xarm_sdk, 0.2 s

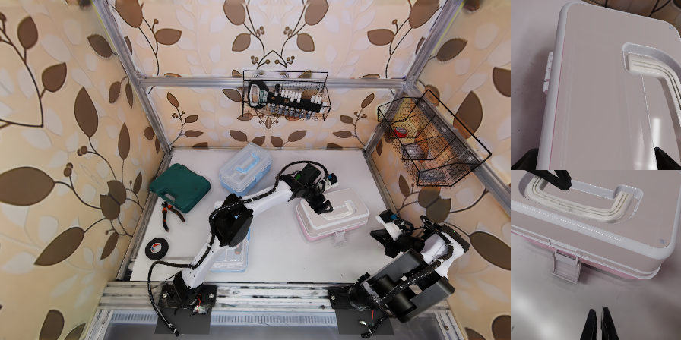R 183 -370 137, 59 45 -68, 60 -80 -1, 0. L 327 -221 121, 4 -74 -67, -93 -27 24, 82. Camera -130 60 882, 64 1 -77, 1 -100 0
right.set_servo_cartesian([183.4, -369.8, 136.8, -179.3, -47.5, 36.4])
right.set_gripper_position(0)
left.set_servo_cartesian([327.3, -220.7, 120.5, 160.3, -45.0, -59.9])
left.set_gripper_position(750)

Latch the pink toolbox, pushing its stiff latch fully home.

right.set_servo_cartesian([183.4, -369.6, 136.8, -179.2, -47.5, 36.4])
left.set_servo_cartesian([327.5, -221.9, 114.6, 161.8, -44.6, -60.9])
left.set_gripper_position(581)
